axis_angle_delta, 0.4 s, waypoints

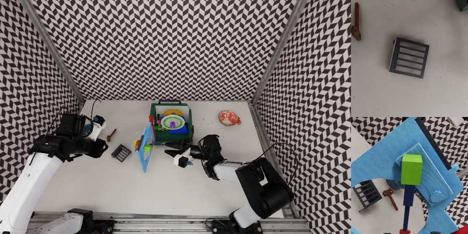R 270 -20 204, 15 99 -1, 57 -8 82, 29. L 267 254 228, 50 -17 -85, -33 -94 -1, 38. Camera -109 -52 870, 64 0 -77, 0 -100 0

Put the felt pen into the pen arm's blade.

right position: 0.0 0.0 0.0; gripper: 3.0
left position: 9.0 10.2 -7.0; rotation: 0.26 0.96 0.10 19.1; gripper: 3.9
